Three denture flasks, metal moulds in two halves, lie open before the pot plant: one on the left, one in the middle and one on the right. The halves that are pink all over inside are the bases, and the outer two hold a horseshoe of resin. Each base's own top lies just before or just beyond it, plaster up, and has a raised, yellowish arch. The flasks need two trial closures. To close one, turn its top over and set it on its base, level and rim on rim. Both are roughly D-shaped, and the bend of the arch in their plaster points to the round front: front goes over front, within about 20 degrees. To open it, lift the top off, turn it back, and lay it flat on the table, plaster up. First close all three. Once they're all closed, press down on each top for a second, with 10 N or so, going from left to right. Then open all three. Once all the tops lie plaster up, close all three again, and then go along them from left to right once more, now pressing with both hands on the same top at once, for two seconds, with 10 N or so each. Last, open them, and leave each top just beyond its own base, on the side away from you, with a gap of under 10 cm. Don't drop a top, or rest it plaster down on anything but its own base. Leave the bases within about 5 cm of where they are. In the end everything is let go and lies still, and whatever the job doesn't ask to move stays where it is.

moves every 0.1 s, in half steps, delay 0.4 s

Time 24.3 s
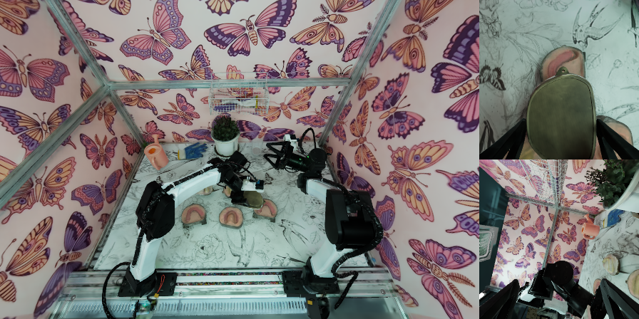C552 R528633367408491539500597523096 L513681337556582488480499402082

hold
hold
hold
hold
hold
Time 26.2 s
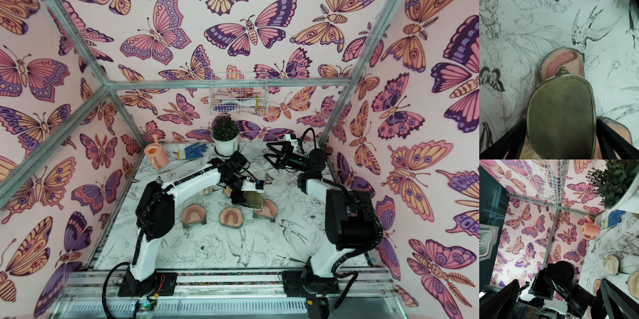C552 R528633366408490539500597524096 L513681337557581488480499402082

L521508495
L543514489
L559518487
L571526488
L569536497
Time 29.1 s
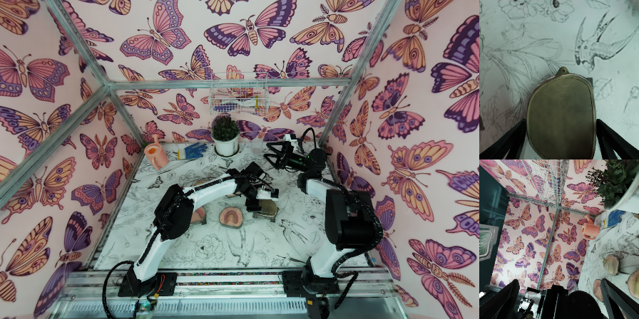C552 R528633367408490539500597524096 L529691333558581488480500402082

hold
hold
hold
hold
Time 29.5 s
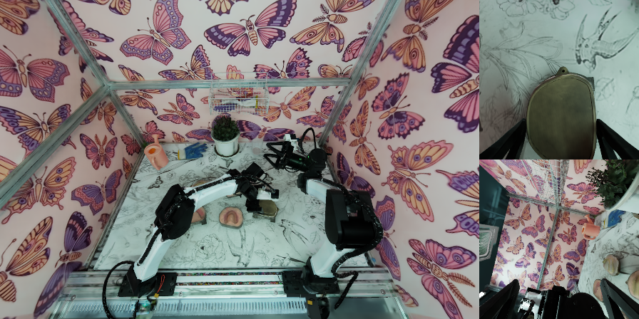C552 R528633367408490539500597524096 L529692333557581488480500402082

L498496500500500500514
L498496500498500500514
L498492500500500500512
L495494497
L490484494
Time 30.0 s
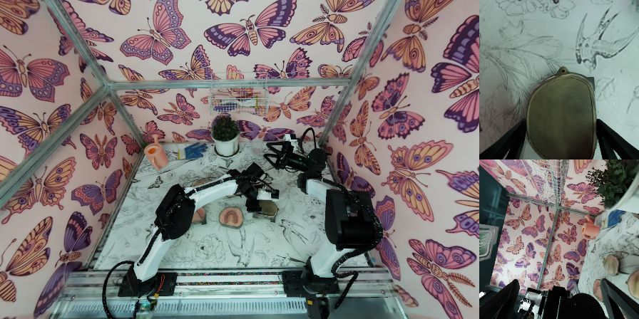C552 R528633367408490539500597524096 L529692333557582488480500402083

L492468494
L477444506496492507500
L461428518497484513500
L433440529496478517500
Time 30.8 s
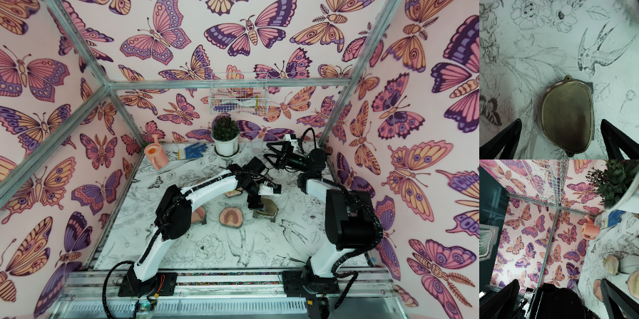C552 R528633367408490539500597523096 L530683335557581491481502402094

L410466535502478516500
L405474534500478516500
L399486534498478517500
L402494529498478517500
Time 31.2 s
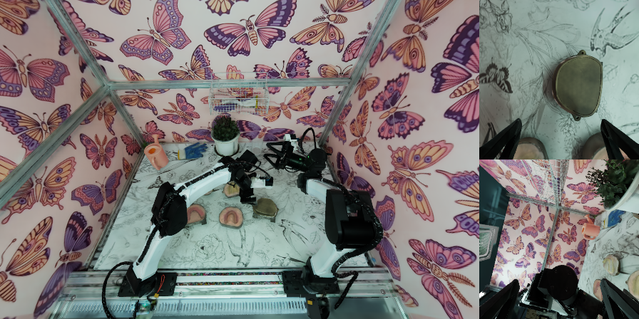C552 R528633367408490539500597523096 L519682342549587495493498400094

L399502525499478519500
L401506523499478519500
L406506521499480519500
L414510518498480517500
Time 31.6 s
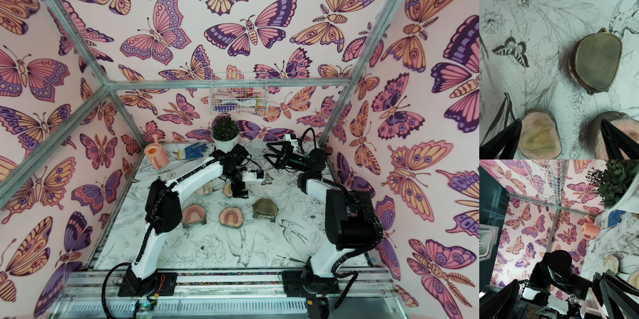C552 R528633367408490539500597523096 L507681349544590500503499400094

L425512513498482515500
L437514505497484513500
L448506505500488510500
L454502505502488508500
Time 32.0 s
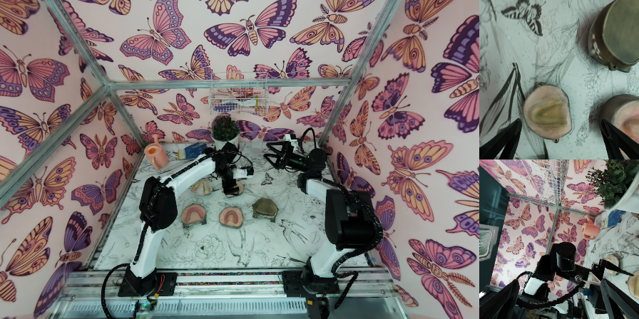C552 R528633367408490539500597523096 L496684355537593503513499401094

L461498501502490508500
L467494500501490506500
L473494499501492506500
L472498497500490506500
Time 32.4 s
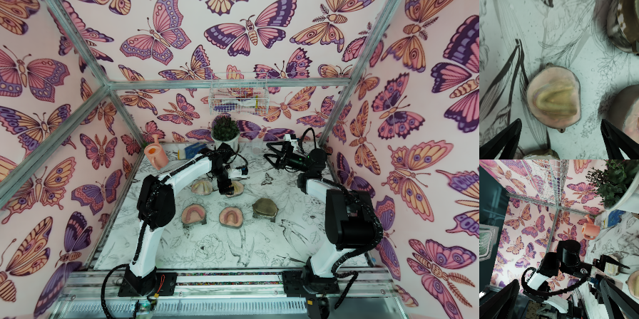C552 R528633367408490539500597523096 L489688357532595504518498402094

L470502495500490506500
L470506495500490506500
L471504493500490506500
L474496496499492504500
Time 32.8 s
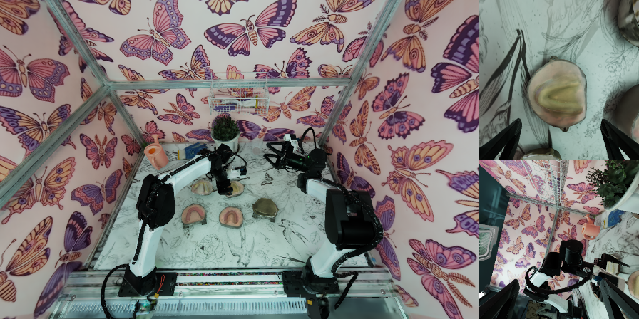C552 R528633367408490539500597523096 L487690358530595505520499402094

L477490498501494504500
L476490496499494502500
L478490495499494502500
L478490495499494502500
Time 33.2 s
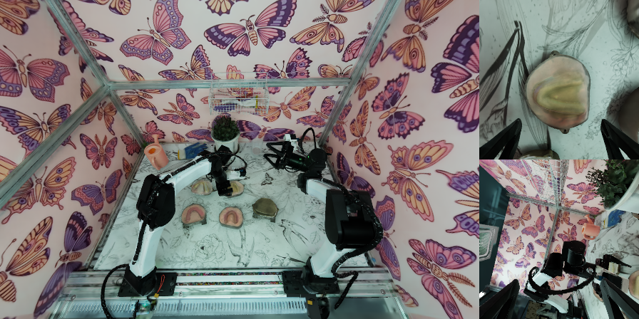C552 R528633367408490539500597523096 L486692357528596506523499403094

L480488495
L486488495
L493490496
L497498495
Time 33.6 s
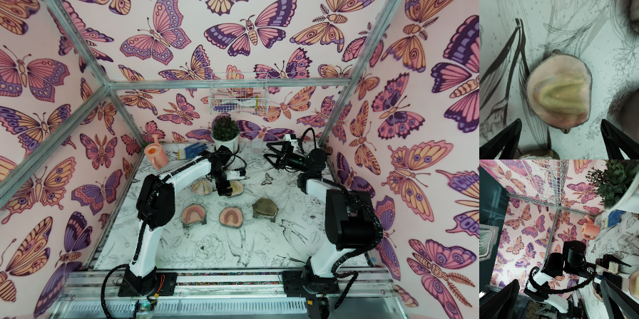C552 R528633367408490539500597523096 L485693358527596506524499403094

L499504496
L499506496
hold
hold
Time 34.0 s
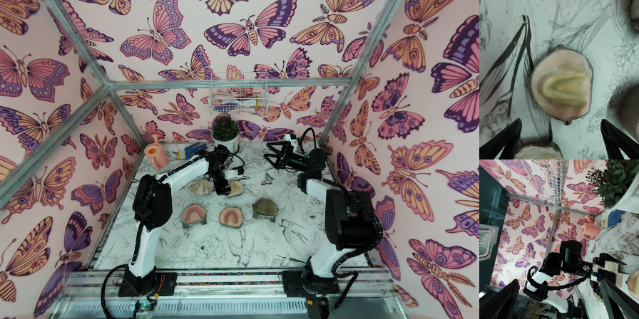C552 R528633367408490539500597523096 L483690358527596508525501403094

hold
L505522495
L510542489
L512548491
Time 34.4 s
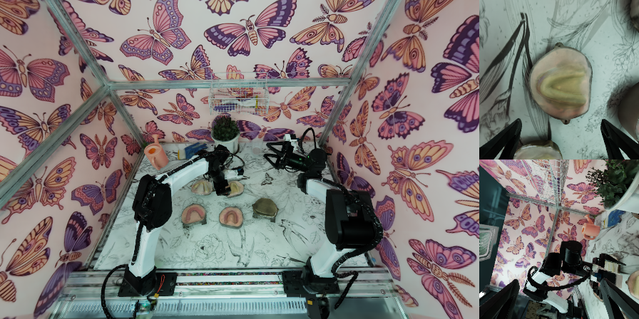C552 R528633367408490539500597523096 L483690357527596507526500403095

L516540504
L524530515505502497500
L526536514
L532536511
L538536511
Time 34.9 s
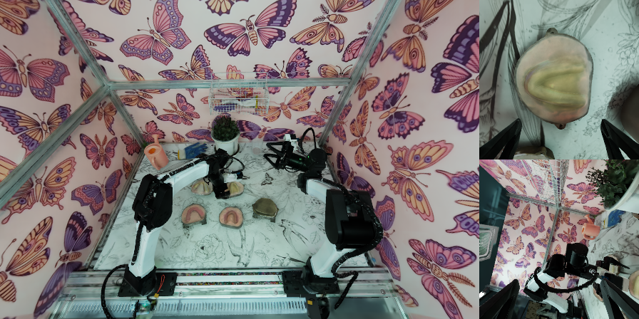C552 R528633367408490539500597523096 L482696355525597505527498404095

L541528515
L541516515
L533512510
L526514504
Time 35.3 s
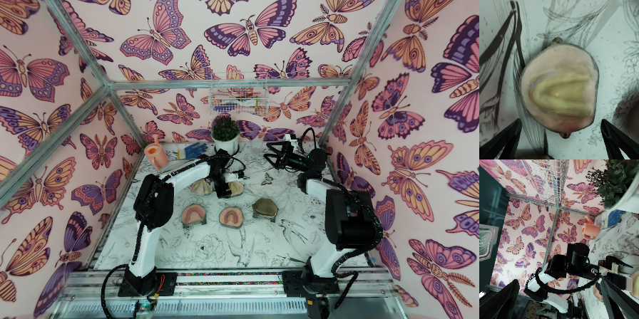C552 R528633367408490539500597523096 L484697357527596507526500404095

L523520502
L523524500
L525524502
L521524501
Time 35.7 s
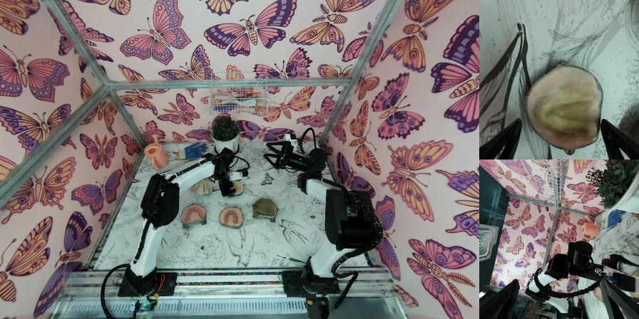C552 R528633367408490539500597523096 L489697360528596509526501403095

L516522500
L512524499
L512524499
L512524499
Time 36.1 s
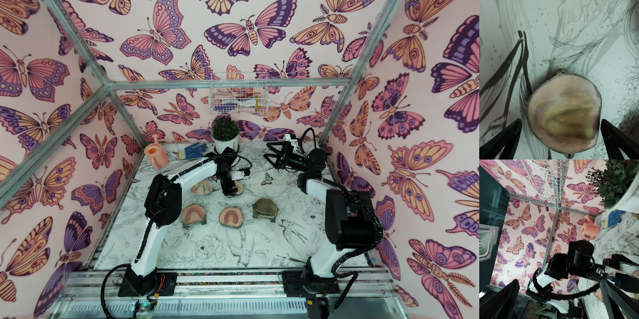C552 R528633367408490539500597523096 L491696360527596508526501404095

L512524499
L510520498
L506512499
hold
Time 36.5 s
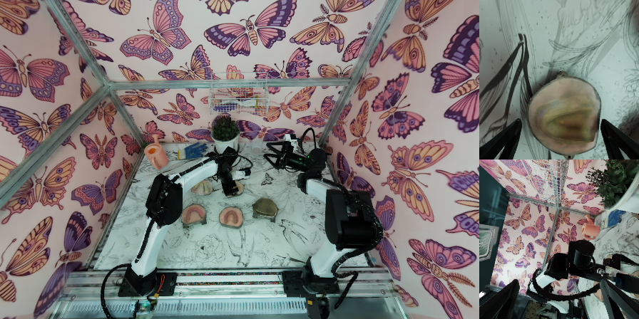C552 R528633367408490539500597523096 L492697361527596508526500404095

L501496504
hold
hold
hold
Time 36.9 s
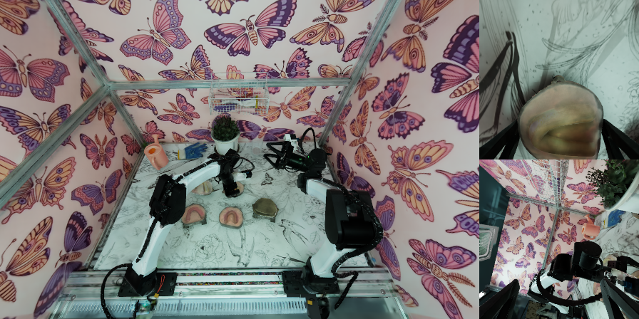C552 R528633367408490539500597523096 L493700360526596506525499403095

L500500500500500500465
L500500500500500500465
L500500500500500500473
L500500500500500500473
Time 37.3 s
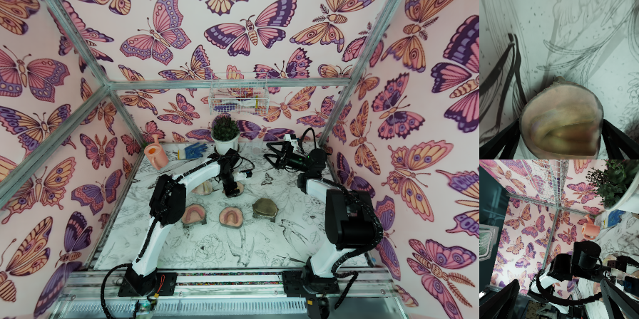C552 R528633367408490539500597523096 L493699360526596506525499403095

L500500500500500500473
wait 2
R495502495502500500500 L501470506503498495490
R492504492 L503440512506498490490
R491504490504500499500 L503438514506498490490
R490506486 L509416512499494478490
R491508482506502499500 L513398511493492463490
R487508474508502498500 L512386505486488452490
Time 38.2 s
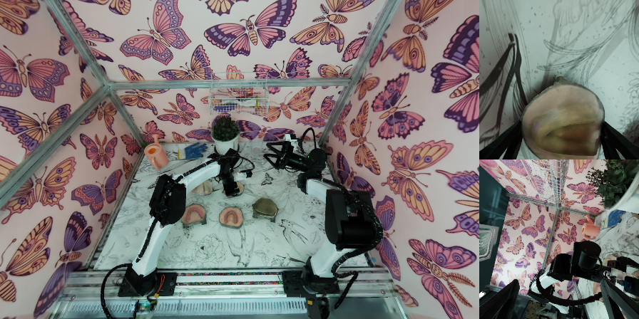C552 R528633367408490539500597523096 L493699360526596506526499403088

R486502468512502497500 L513378501482488447490
R482496461516500496500 L519366495482488443490
R483488457520500497500 L529350493484490438490
R482490453522502497500 L534344489486490435490
